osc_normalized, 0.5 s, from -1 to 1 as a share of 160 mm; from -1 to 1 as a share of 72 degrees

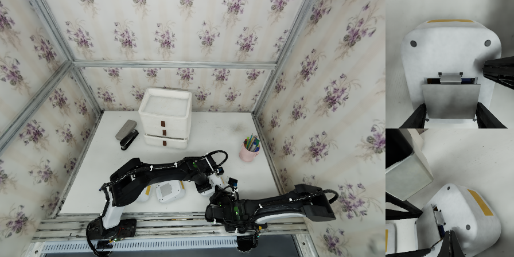R 150 -185 61, 87 10 -48, -13 -90 -42, 0. L 178 -128 49, 9 -34 -94, -97 -23 -1, 54. Camera -145 -16 882, 64 -7 -77, -6 -100 3

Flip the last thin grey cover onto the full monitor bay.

[0.002, 0.001, 0.000, 0.000, 0.000, 0.000, 1.00, 0.014, -0.018, 0.001, -0.012, -0.009, 0.002, -0.06]
